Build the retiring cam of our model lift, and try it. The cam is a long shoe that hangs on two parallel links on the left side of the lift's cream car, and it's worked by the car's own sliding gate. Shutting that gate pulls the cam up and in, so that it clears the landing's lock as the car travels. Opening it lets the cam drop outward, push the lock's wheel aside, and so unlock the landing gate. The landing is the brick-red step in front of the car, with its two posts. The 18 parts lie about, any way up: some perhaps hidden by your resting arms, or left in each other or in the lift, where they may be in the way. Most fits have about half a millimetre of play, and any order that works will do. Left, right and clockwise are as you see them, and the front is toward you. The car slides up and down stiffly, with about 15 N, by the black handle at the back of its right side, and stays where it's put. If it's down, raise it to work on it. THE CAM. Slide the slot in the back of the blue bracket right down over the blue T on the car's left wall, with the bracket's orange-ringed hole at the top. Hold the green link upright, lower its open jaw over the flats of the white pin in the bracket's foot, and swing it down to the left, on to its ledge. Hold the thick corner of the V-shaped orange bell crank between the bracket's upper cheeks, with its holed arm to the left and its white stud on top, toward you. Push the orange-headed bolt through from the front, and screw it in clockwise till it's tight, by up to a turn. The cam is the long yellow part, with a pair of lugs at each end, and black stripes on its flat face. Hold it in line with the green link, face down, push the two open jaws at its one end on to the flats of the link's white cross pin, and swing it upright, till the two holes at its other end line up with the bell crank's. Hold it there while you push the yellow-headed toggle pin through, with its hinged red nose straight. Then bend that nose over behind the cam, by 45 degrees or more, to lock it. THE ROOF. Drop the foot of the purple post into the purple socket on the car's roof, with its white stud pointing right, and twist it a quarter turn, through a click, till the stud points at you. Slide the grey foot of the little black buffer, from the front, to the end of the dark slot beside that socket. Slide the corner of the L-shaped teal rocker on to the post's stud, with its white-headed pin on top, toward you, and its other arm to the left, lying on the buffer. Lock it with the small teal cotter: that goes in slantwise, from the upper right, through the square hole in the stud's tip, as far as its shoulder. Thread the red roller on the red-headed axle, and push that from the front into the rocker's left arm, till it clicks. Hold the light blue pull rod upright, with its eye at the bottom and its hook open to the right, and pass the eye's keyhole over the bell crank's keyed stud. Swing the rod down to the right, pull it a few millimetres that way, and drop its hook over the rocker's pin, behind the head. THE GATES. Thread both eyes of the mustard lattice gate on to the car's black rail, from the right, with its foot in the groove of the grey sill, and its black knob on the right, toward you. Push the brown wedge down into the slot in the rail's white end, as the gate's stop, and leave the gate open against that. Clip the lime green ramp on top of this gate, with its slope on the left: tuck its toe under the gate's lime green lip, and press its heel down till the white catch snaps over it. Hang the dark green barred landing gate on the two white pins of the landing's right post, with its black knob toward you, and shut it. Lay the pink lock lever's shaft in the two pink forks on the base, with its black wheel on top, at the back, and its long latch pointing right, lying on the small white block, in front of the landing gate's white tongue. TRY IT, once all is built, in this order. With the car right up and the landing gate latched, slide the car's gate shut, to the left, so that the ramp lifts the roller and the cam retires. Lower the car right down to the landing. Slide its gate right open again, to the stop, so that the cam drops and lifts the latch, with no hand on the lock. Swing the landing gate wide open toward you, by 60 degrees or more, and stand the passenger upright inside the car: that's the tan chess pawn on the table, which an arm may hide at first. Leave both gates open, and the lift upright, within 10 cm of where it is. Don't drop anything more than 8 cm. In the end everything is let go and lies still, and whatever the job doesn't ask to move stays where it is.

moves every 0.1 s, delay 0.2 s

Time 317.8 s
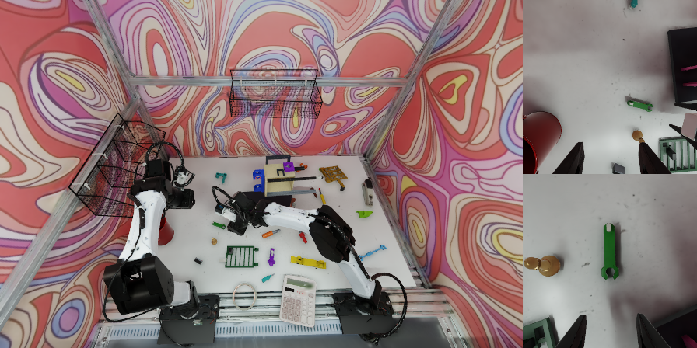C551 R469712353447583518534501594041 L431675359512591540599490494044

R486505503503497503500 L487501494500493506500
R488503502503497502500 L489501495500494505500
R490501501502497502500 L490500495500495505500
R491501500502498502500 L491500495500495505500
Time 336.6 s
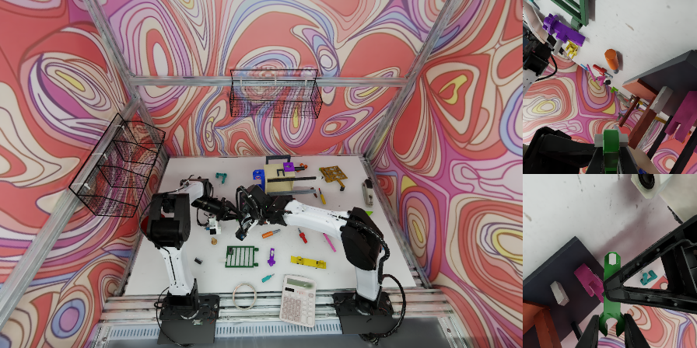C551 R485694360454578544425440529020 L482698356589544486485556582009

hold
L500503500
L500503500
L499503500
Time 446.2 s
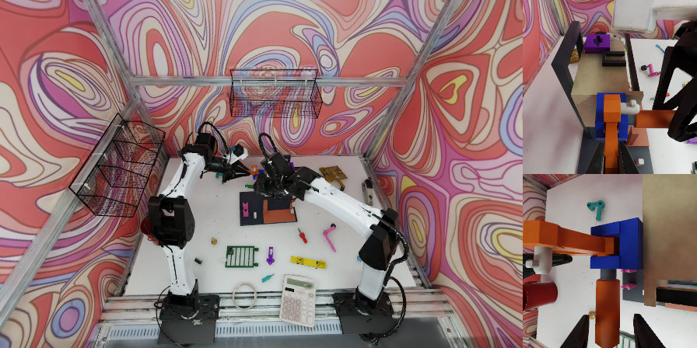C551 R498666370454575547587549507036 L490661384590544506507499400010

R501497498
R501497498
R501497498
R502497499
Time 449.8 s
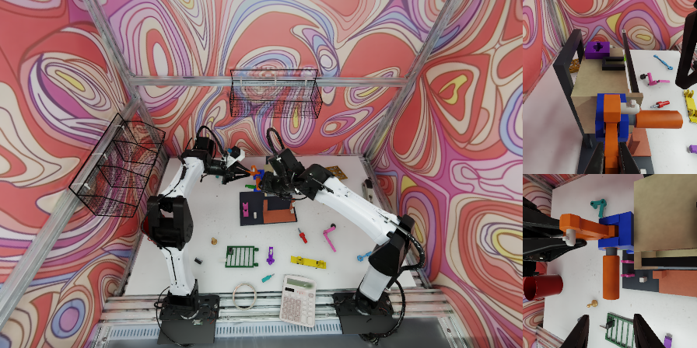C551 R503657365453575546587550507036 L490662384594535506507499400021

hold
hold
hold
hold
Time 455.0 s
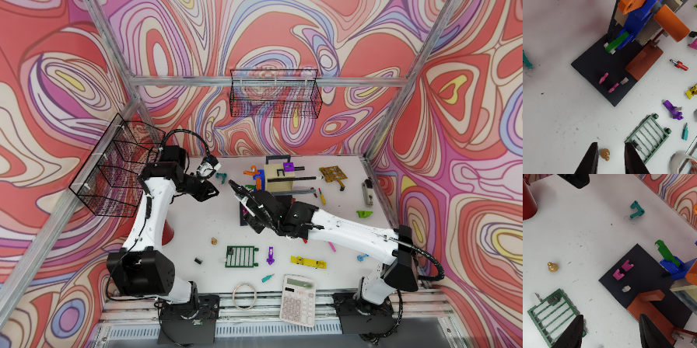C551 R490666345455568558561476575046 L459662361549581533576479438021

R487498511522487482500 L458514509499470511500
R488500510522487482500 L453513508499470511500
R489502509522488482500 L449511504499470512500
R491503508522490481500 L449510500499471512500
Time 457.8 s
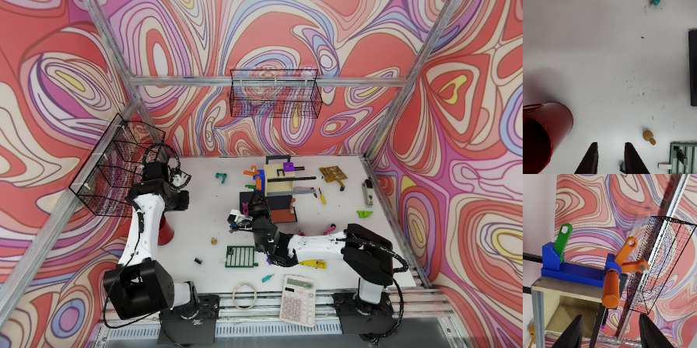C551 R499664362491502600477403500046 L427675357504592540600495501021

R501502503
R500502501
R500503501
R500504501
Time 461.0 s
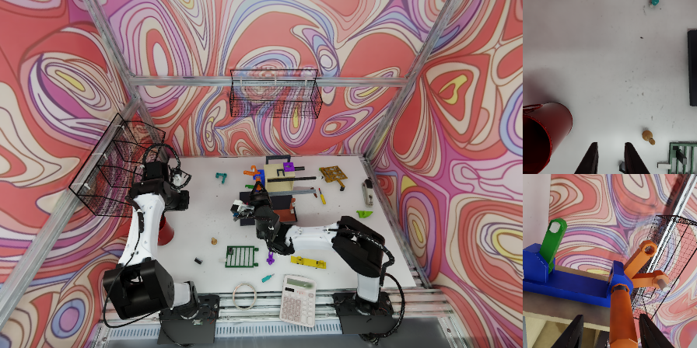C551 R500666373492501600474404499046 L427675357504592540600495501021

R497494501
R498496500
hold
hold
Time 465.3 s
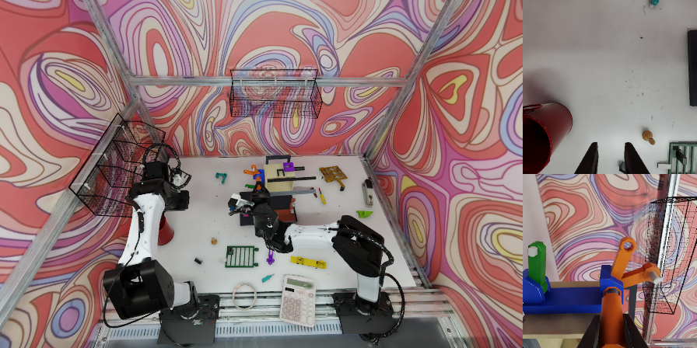C551 R499664374492500600519402502018 L427675357504592540600495501021

R500500501494499575490
R500500501494499576490
R500500500494499576490
R500500500494499576490
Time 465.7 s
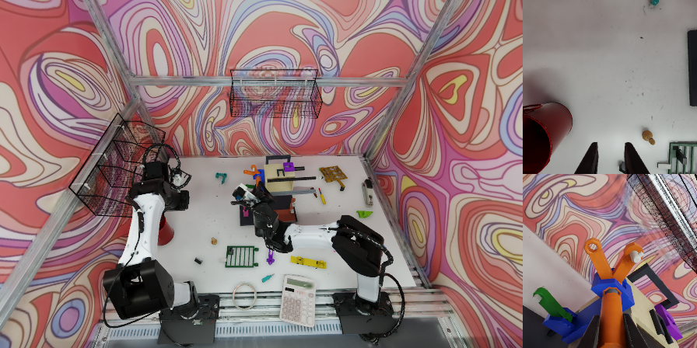C551 R498664374492500600578438507018 L427675357504592540600495501021

R500500500494499575490
R500500499494499575490
R500500499494499575490
R500500499494499576490
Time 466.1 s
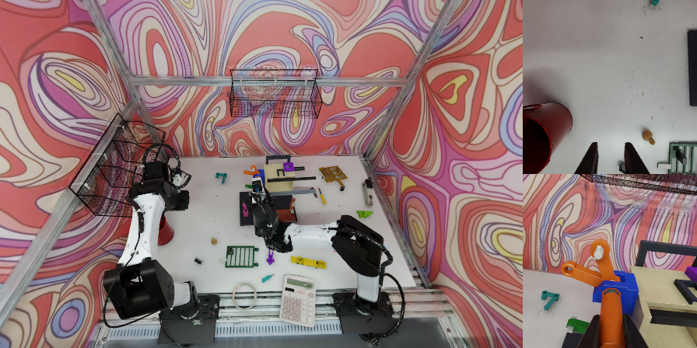C551 R498664374492500600599506508018 L427675357504592540600495501021

R500499499494499576490
R500499499494499576490
R500500499494499575490
R500499498494499575490
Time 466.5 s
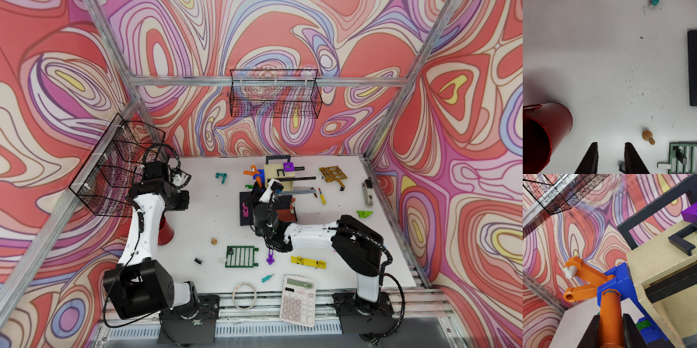C551 R499664374491500600570571506018 L427675357504592540600495501021

R500500498494499575490
R500500498494499575490
R500500498495499554490
R500500497497500533490
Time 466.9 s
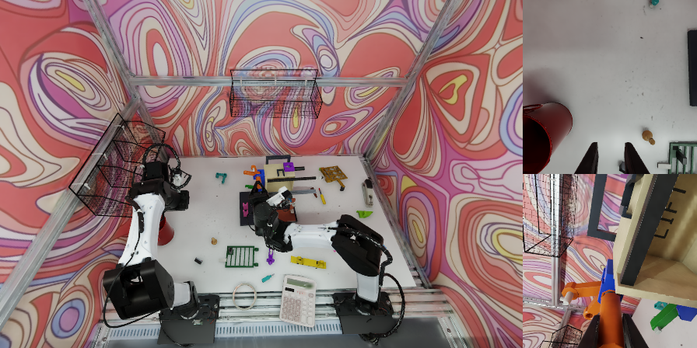C551 R499664375491500600505600500018 L427675357504592540600495501021

R500500497498500516490
R500500497499500508490
R500500497499500503490
R500500497
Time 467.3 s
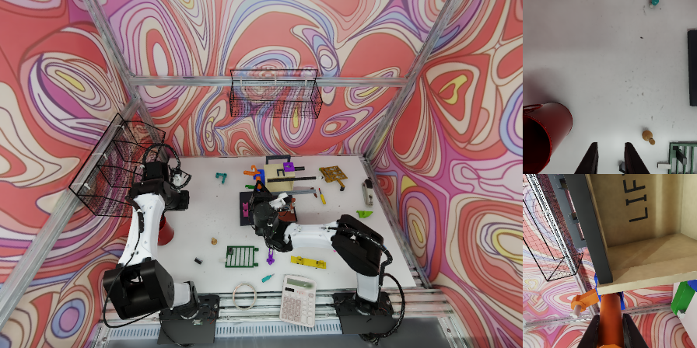C551 R499664375491500600477597498018 L427675357504592540600495501021

R500500497
R501500497
R501500497
R501500497
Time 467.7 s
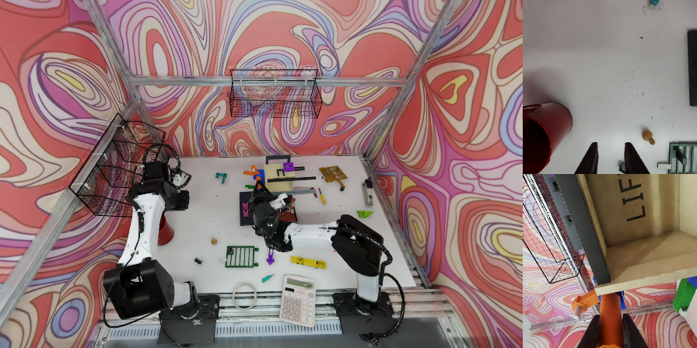C551 R499664375491500600475597498018 L427675357504592540600495501021

R501500498
R501500498
R501500498
R501500498500500498515
R501500498500500498515
R501500498500500499513
R502498498
R502497499
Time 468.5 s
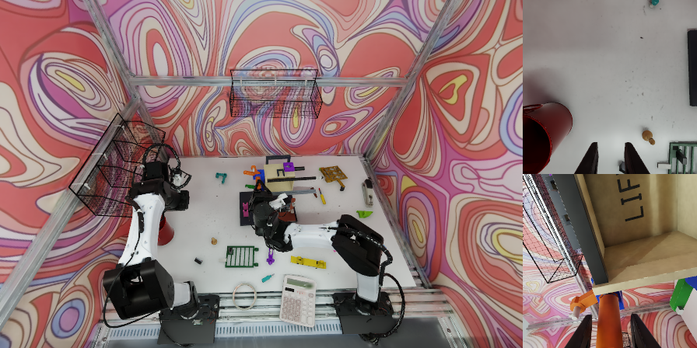C551 R499665375491501600477597497032 L427675357504592540600495501021

R502497499
R502498499
R502498499
R502498500
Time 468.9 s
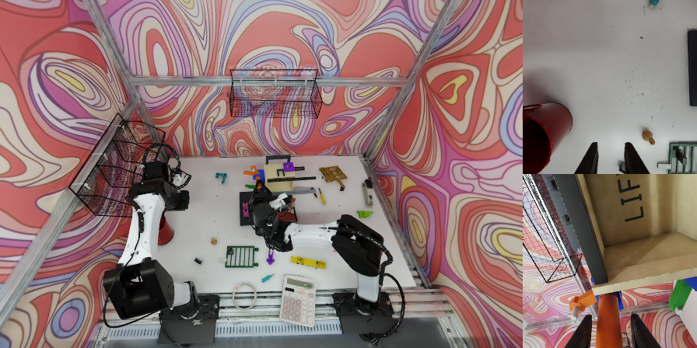C551 R499665375491501600477597497032 L427675357504592540600495501021

R501498500
hold
hold
hold
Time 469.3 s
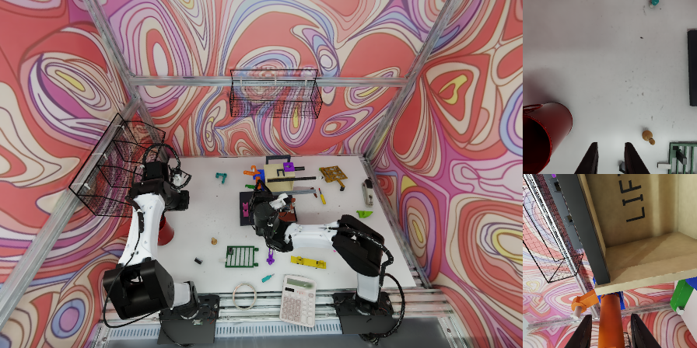C551 R499664375491501600476597497032 L427675357504592540600495501021

hold
hold
R500501500502501479500
R500501500503501458500
R501501500505502441500
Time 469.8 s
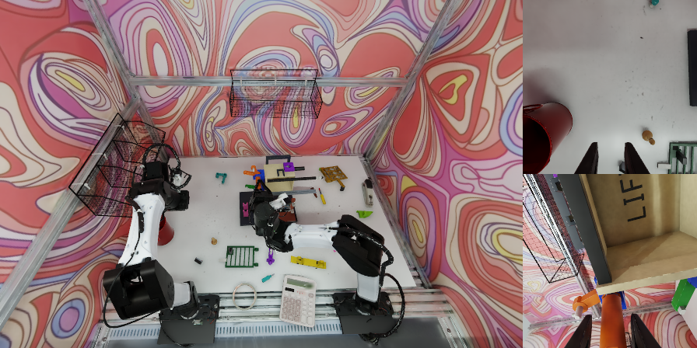C551 R499664375491500600479598498032 L427675357504592540600495501021

R501501501505502433500
R501501501506502428500
R501501501506502426500
R500501500506502425500
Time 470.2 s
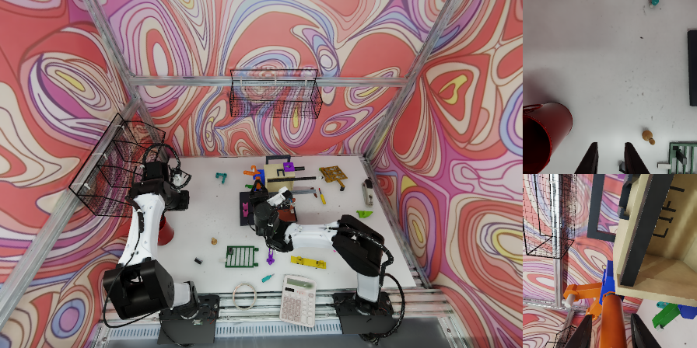C551 R499664375491500600536593503032 L427675357504592540600495501021

R500501500506502425500
R500501500506502425500
R500502501506502425500
R500501501506502425500
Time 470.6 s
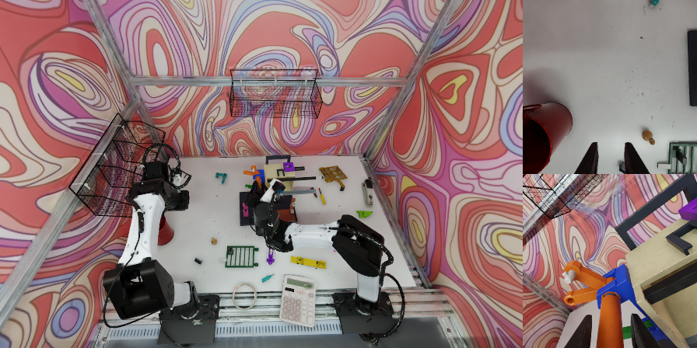C551 R499664375491500600589546508032 L427675357504592540600495501021

R500502501506502424500
R500502501506502425500
R500502501506502425500
R500502501506502425500
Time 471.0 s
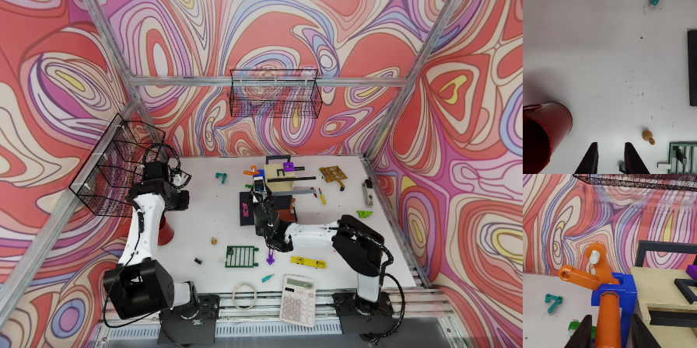C551 R499664375491500600596475508032 L427675357504592540600495501021

R500502500506502425500
R500502500506502425500
R500502500506502426500
R500502501506502426500
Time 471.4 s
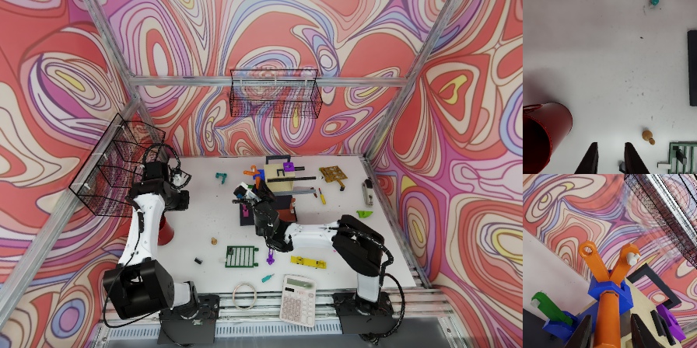C551 R499664375491500600555416505032 L427675357504592540600495501021

R500502501506502426500
R500502500504501447500
R500502499502501467500
R500502499501501484500
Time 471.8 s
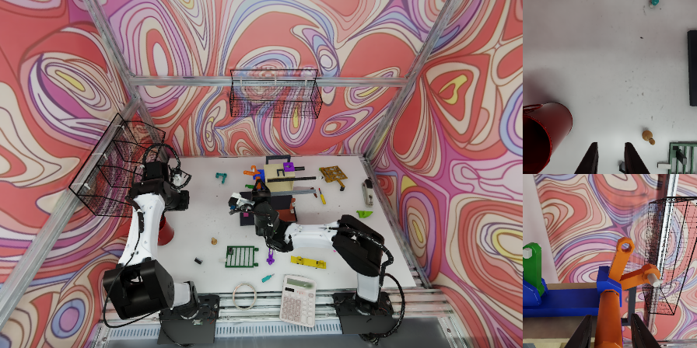C551 R499664375491500600496400500032 L427675357504592540600495501021

R501502499500501492500
R501502500500501497500
hold
hold
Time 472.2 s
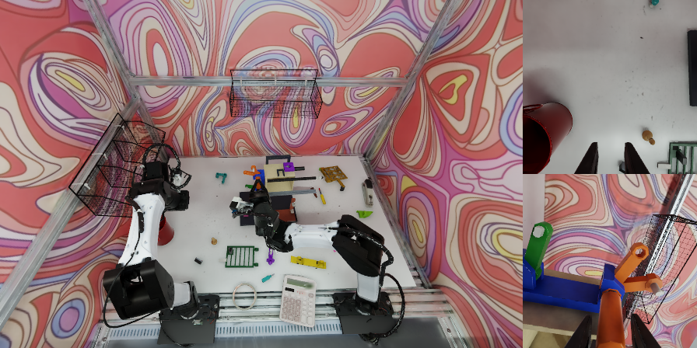C551 R499664374491500600475403498032 L427675357504592540600495501021

hold
hold
hold
R499501499500500501468
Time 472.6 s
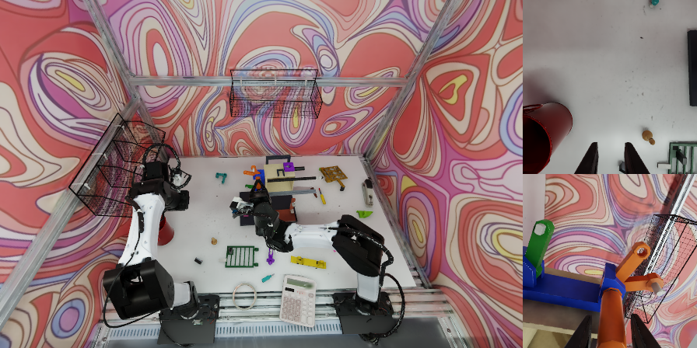C551 R499664375492500600475403498032 L427675357504592540600495501021

R499501500500499501468
R499501500500499501482
R499501500500499501482
R499501499500499501482
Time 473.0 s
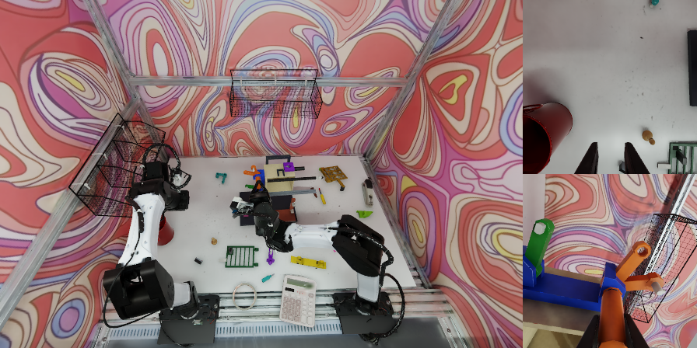C551 R499664375492500600475403498019 L427675357504592540600495501021

hold
hold
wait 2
R499501502
R499501504
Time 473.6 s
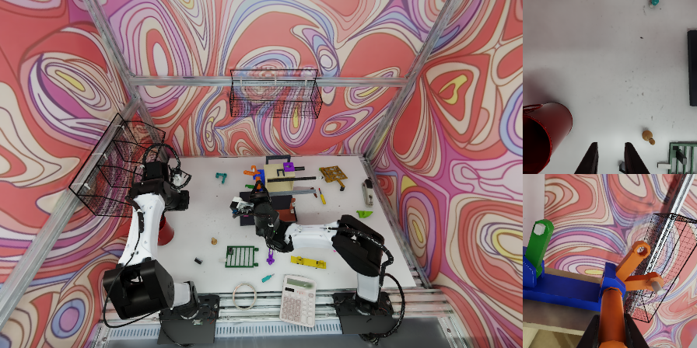C551 R499664374492500600476403498019 L427675357504592540600495501021

R499501504
R499500504
R498500503
R498500503
R498500503
R498500503
R498500502
R497500502
R497500502
R497500502
R497500501
R497501501
R497501501
R497501501
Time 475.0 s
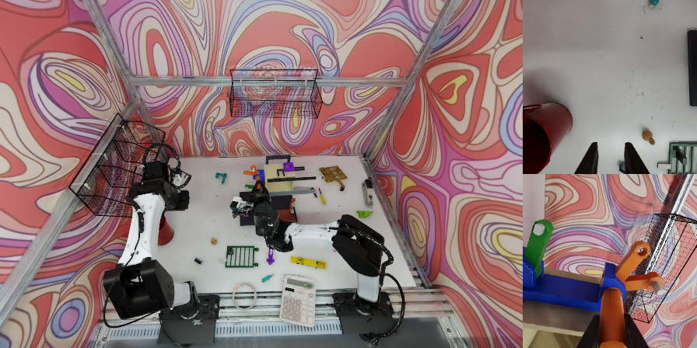C551 R499664375492500600476403498019 L427675357504592540600495501021

R497500500
R498501501
R498501501499499518490
R498500500497499536490
R498500500496499552490
R498500500495499560490
R498500500495498564490
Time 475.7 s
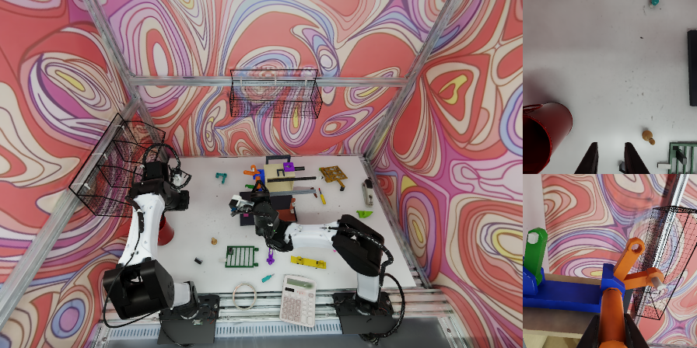C551 R499664375492500600499400500019 L427675357504592540600495501021

R498499500496498566490
R498499500496498567490
R498498499496498567490
R498498499496499568490
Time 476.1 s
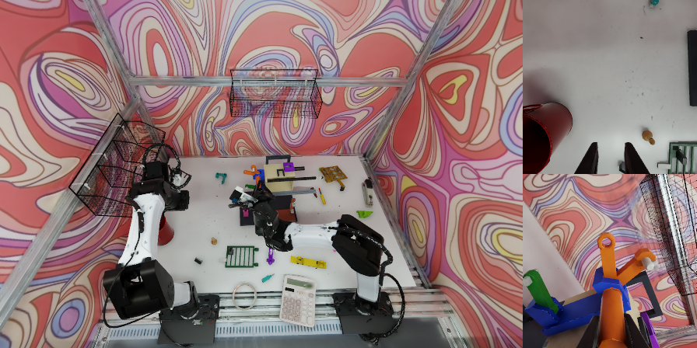C551 R499665375492501600556417505019 L427675357504592540600495501021

R499498499495499569490
R500497499495499569490
R500497500495499569490
R501497499497500550490
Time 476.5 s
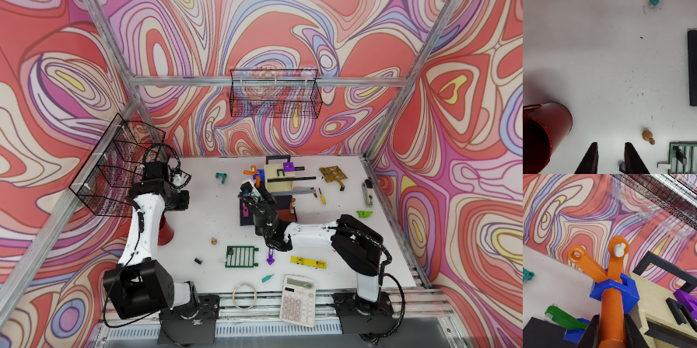C551 R499665375492501600594467508019 L427675357504592540600495501021

R501497499498500532490
R501496499500500517490
R501497499500501509490
R501497499501501506490
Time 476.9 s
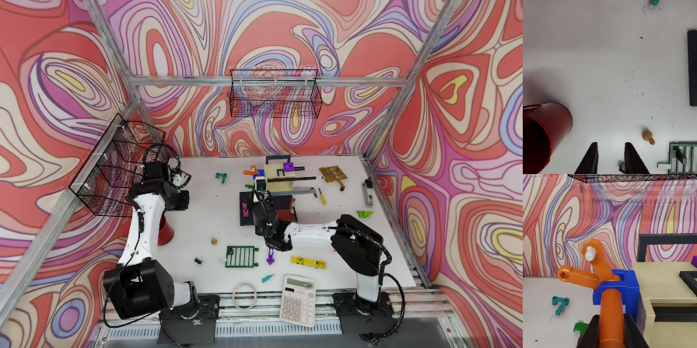C551 R498665375491501600600505509019 L427675357504592540600495501021

R501497499501501505490
R502497500501501504490
R502497500501501503490
R502497500
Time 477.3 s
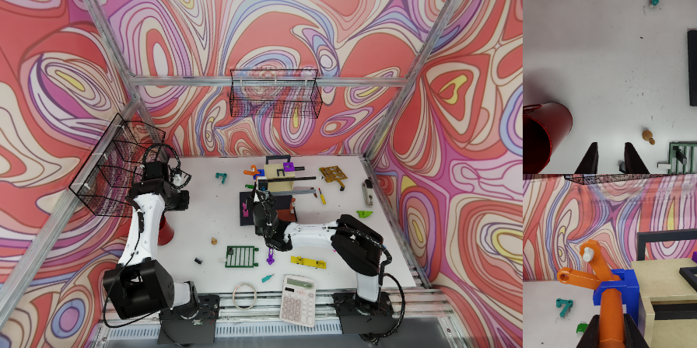C551 R498665375491501600599508509019 L427675357504592540600495501021

R502497499
R502497500
R502497500
R502497500
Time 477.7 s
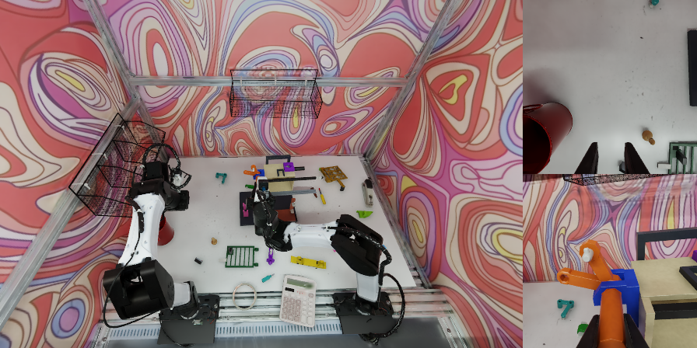C551 R498665375491501600599509508019 L427675357504592540600495501021

R501497499
R501497499499500515490
R502497500498500530490
R502497500497500542490
R502497500496500550490
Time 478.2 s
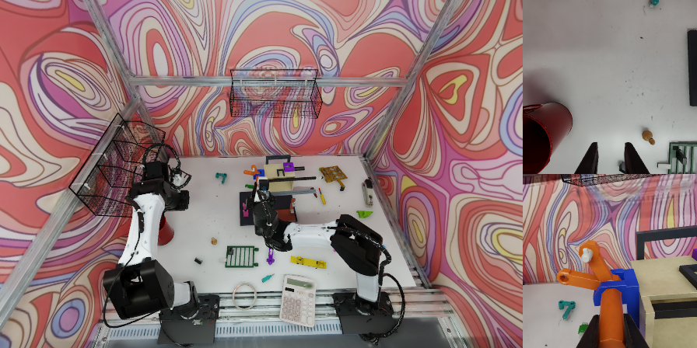C551 R498665375492501600599514508019 L427675357504592540600495501021

R502497499496500556490
R502497500495500558490
R502497500497500543490
R503497500498501530490
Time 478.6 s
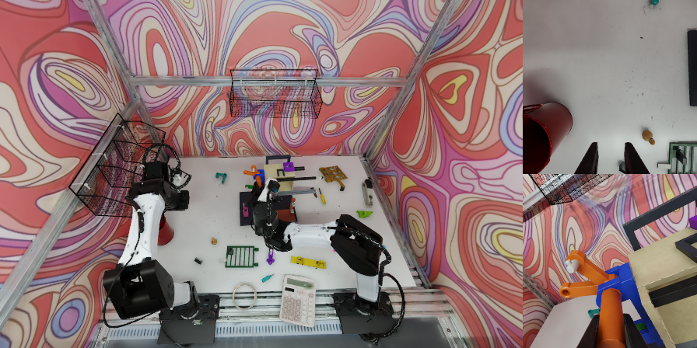C551 R498665375491501600582557507018 L427675357504592540600495501021

R503497499499501520490
R503497499499501516490
R503497499499501515490
R504497500499502514490
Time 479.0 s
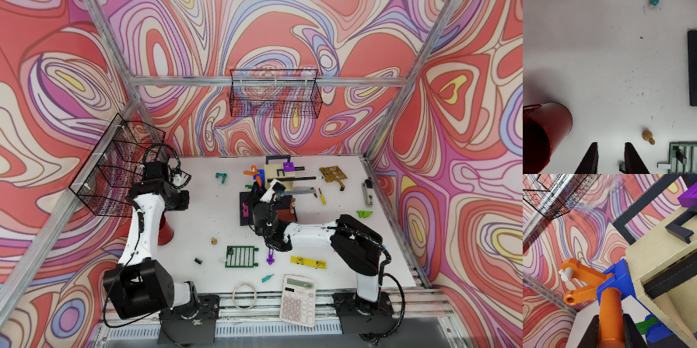C551 R498665375490501600573568507018 L427675357504592540600495501021

R504497500499501512490
R503498500499501510490
R503498499500501507490
R503498499500501505490
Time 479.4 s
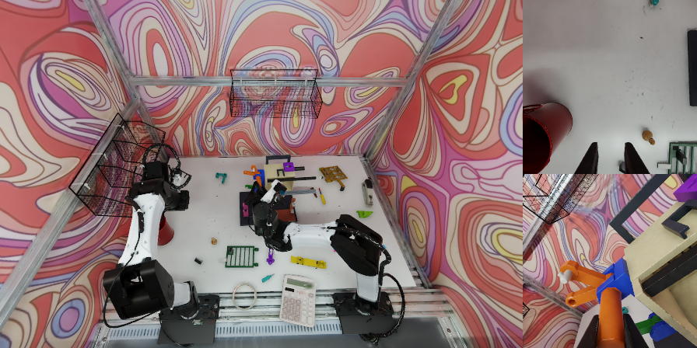C551 R498665375490501600568573506018 L427675357504592540600495501021

R503498500
R503498500
R503498499
R503498499
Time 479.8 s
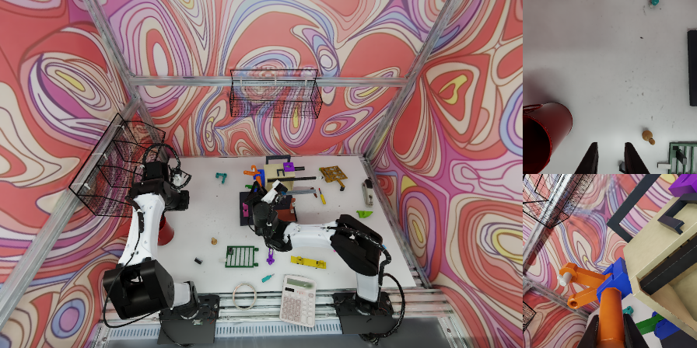C551 R498665375490501600564576506018 L427675357504592540600495501021

R503498499499501513490
R503498500498501528490
R503499500497501540490
R503499500496501546490
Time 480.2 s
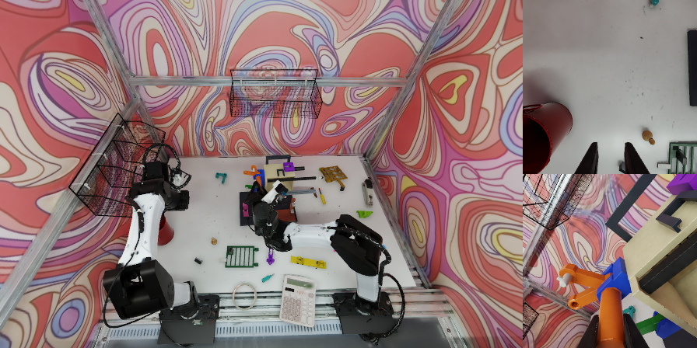C551 R498664375490501599557582505019 L427675357504592540600495501021

R503499500495500549490
R503500500495500548490
R503501500496501532490
R504501500497501519490
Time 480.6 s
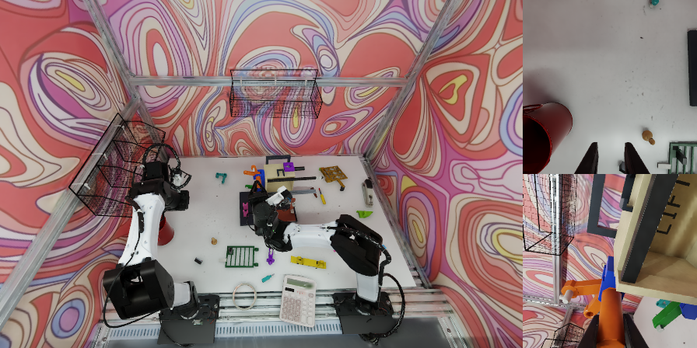C551 R498664375489500599511599501018 L427675357504592540600495501021

R504501500498501509490
R504502500499501504490
R504502500
R504502500
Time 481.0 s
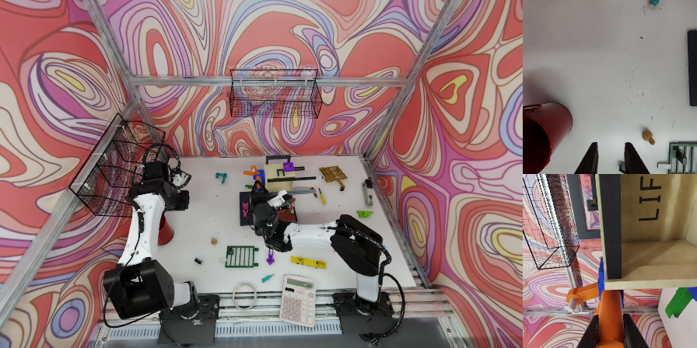C551 R498664375490500599494600500018 L427675357504592540600495501021

R503502500
R503502500
R503502500
R503502500
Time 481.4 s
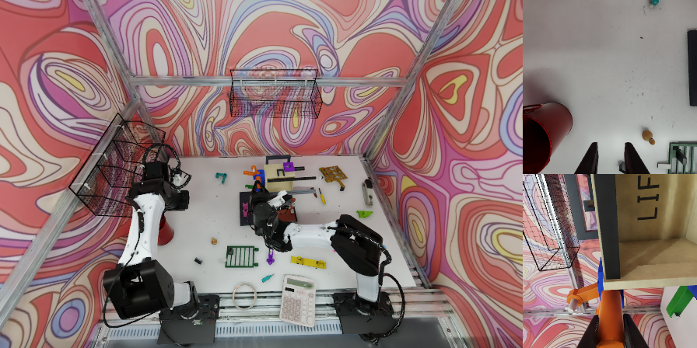C551 R498664375490500599492600499018 L427675357504592540600495501021

R503502500
R503502500
R503502500
R503502501499502497518
R503502500499501497518
R503502500499501496516
R497505500499499490500
R493508500499498488500
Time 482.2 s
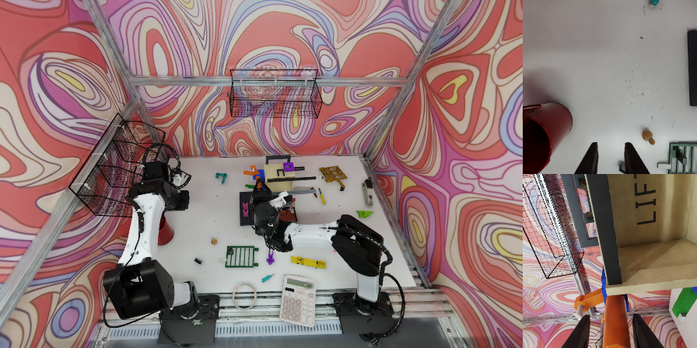C551 R500662375493499600483599500035 L427675357504592540600495501021

R493508500499497488500
R493508500499497489500
R494507500499498491500
R494506500499498493500
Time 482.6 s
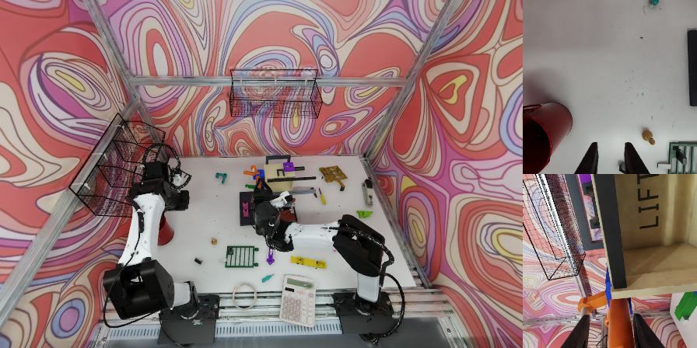C551 R500662375493499600487599500036 L427675357504592540600495501021

R495505501499498495500
R496504501
R497503501
R498501501
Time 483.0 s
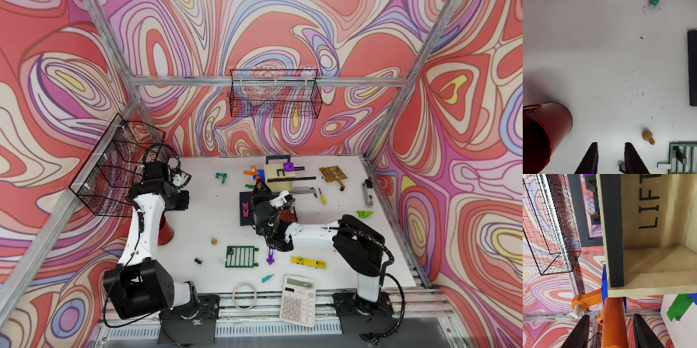C551 R500663375492500600493600499036 L427675357504592540600495501021

R499501501
hold
hold
hold
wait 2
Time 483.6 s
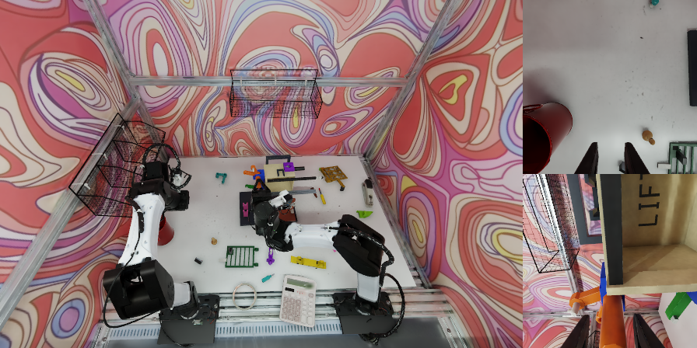C551 R499664375491501600494600499036 L427675357504592540600495501021

hold
R501500492
R501500484
R504501479
R505500476
R507496477
R509492483501502503500
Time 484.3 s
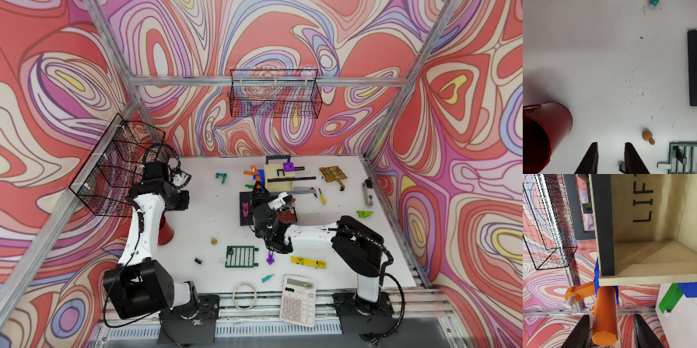C551 R498666371490501599496600498036 L427675357504592540600495501021

R509492484501502503500
R509492485501502503500
R509491484
R510488485501501503500
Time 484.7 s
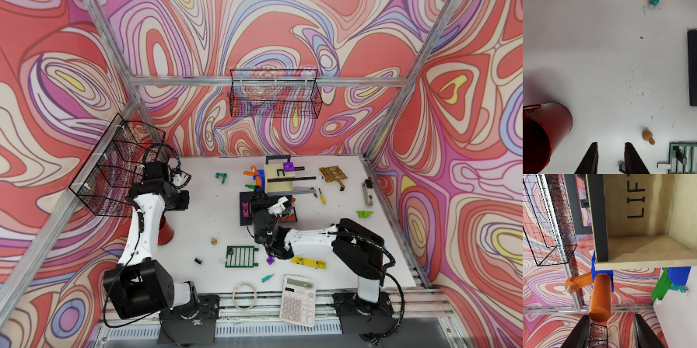C551 R498667368491502600496600498036 L427675357504592540600495501021

R511486485501502504500
R511486488501502504500
R510488490501502504500
R509490493501501503500
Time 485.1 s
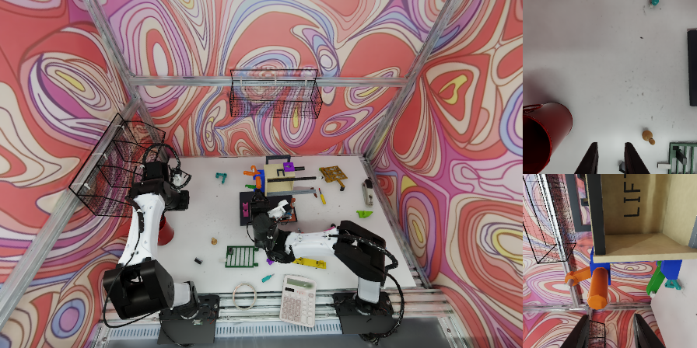C551 R498666365491502600496600498036 L427675357504592540600495501021

R509491494501501503500
R509490494501501503500
R509490494501501503500
R507490495501501503500
